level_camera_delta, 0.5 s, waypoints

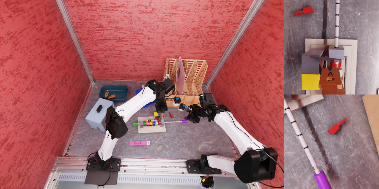R 314 710 410, -32 86 39, 37 -27 89, 46. L 144 655 410, 31 95 6, 9 3 -100, 15. Camera 872, 2 77 63, 100 -2 0

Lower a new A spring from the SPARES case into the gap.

R537539480529477475499 L493532494493501508485
